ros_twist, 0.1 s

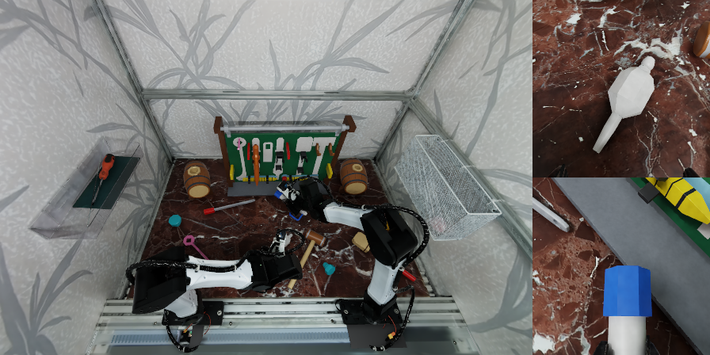R 422 -34 78, 58 52 -63, 76 -62 20, 22. L 182 12 82, 67 -23 -70, -31 -95 1, 65. Camera -116 67 883, 64 -1 -77, -1 -100 1

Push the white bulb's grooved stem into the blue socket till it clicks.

right_twist: {linear: {x: 0.000, y: 0.000, z: 0.000}, angular: {x: 0.00, y: 0.00, z: 0.00}}
right_gripper: {position: 0.000}
left_twist: {linear: {x: 0.021, y: -0.002, z: -0.026}, angular: {x: 0.00, y: 0.00, z: 0.00}}
left_gripper: {position: 0.066}
